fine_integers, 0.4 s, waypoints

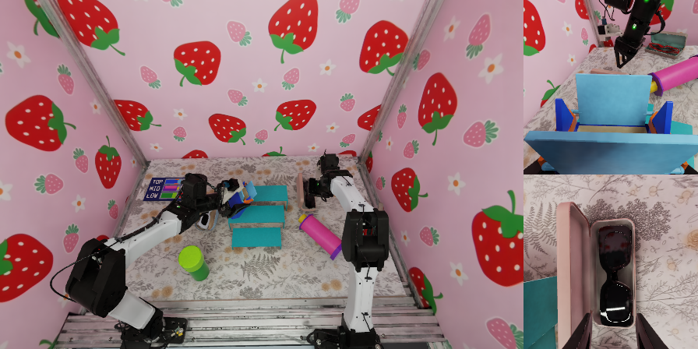R 524 -231 93, 43 17 -89, 1 -98 -18, 41. L 392 50 220, 49 -80 -35, -87 -43 -22, 72. Camera -77 -64 900, 64 6 -76, 7 -100 -2
52377,-23090,9273,-28862,491,-6491,4087,39250,5042,22041,18358,-13487,14565,7165

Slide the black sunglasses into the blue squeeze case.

52448,-22912,8309,-28865,454,-6257,3984,34283,1072,25454,13361,-15256,17575,3174
